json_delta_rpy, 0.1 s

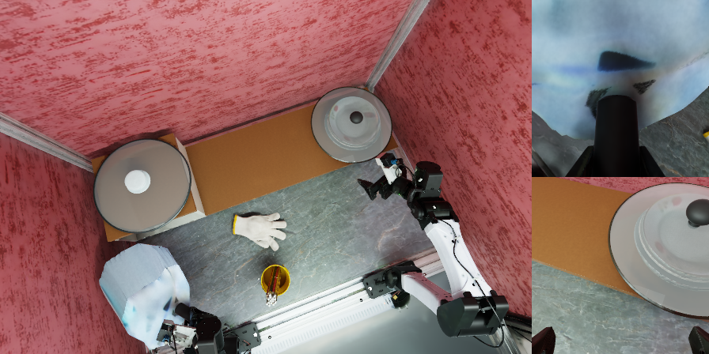R 364 -333 196, 74 27 -62, 34 -94 -1, 97. L 152 354 200, 58 39 -72, 71 -67 20, 33. Camera 250 77 1064, 25 -8 -97, -34 -94 -1

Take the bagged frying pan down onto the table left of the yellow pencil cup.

{"left": {"position": {"x": 0.3, "y": 0.0, "z": -14.1}, "rotation": {"roll": -0.3, "pitch": 0.2, "yaw": -0.1}, "grip": 0.00}}
